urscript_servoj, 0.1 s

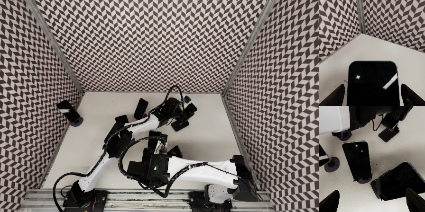R joints 82 87 76 -76 48 92, 162 -58 214, 74 -9 -67, -17 -98 -6, 98. L joints -47 146 122 3 11 5, 464 -233 145, 48 -80 -35, -86 -51 -1, 79. Camera -96 -47 869, 63 0 -78, 1 -100 1
servoj([1.4338, 1.5208, 1.3229, -1.3297, 0.8396, 1.6041]) # right
rq_move(1) # right
servoj([-0.8191, 2.5398, 2.1235, 0.0589, 0.1961, 0.0954]) # left
rq_move(51) # left

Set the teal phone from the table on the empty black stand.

rq_move(2) # right
servoj([-0.8189, 2.5409, 2.1292, 0.0501, 0.1964, 0.0900]) # left
rq_move(2) # left
